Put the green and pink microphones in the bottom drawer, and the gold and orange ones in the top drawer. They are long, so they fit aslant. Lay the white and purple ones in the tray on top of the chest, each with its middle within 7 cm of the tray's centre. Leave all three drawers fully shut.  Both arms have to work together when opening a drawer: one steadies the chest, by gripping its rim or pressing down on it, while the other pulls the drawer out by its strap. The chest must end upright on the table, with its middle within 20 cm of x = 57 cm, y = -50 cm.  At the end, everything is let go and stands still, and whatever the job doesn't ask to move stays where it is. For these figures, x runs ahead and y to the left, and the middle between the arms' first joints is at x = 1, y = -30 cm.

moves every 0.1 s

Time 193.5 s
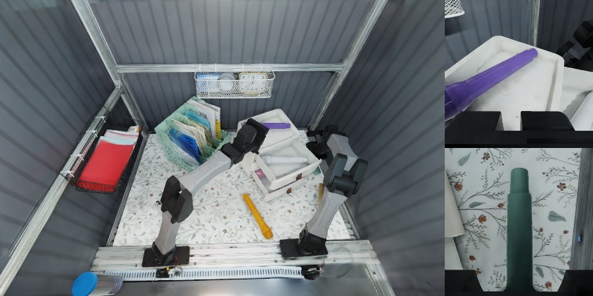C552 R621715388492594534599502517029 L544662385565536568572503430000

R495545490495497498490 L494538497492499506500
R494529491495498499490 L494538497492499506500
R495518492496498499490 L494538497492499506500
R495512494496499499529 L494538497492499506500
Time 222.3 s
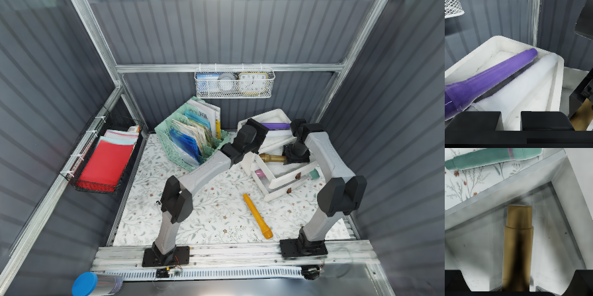C552 R574682371512598514506513401042 L544662385565536568572503430000

R499461505507500500500 L494538497492499506500
R499446505514499500500 L494538497492499506500
R499435504520499500500 L494538497492499506500
R494439484519489497511 L494538497492499506500
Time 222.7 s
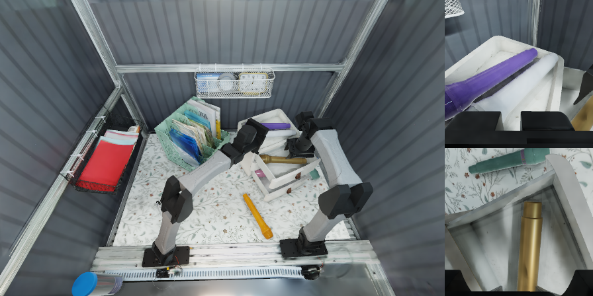C552 R574668371511596526507526404046 L544662385565536568572503430000

R489447465516479494511 L494538497492499506500
R484467448509468489505 L494538497492499506500
R480486438503461485500 L494538497492499506500
R478507436498458481500 L494538497492499506500
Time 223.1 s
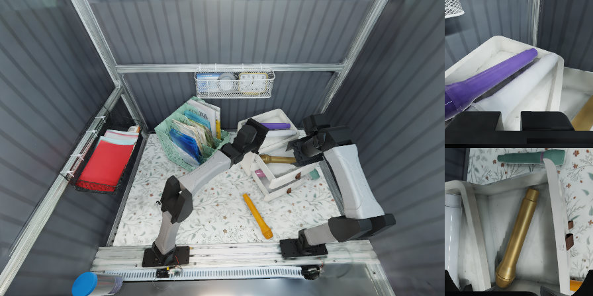C552 R568655355507591541537536414054 L544662385565536568572503430000

R476515439498457479500 L494538497492499506500
R473523445499457477500 L494538497492499506500
R472528449501458476500 L494538497492499506500
R471533456502460476500 L494538497492499506500
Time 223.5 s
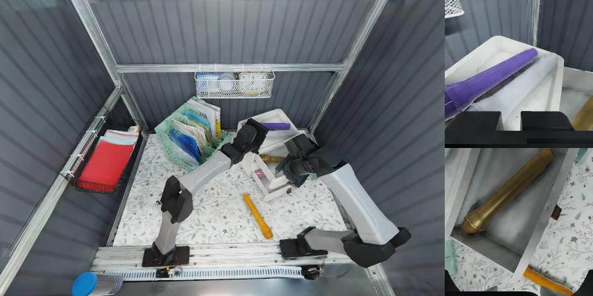C552 R556662334504590543579523444054 L544662385565536568572503430000

R469535462504461476500 L494538497492499506500
R468536465505462476500 L494538497492499506500
R468536466506463477500 L495538497492499506500
R468536467507464478500 L494538497492499506500
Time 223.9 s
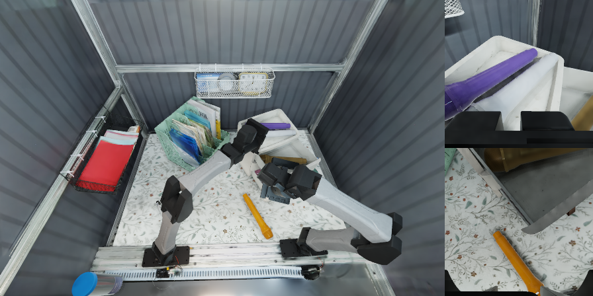C552 R543674318502588548599505487054 L544662385565536568572503430000

R467538467507464478500 L494538497492499506500
R477548472500465481500 L494538497492499506500
R489557478493465485500 L494538497492499506500
R510562487483469490500 L494538497492499506500
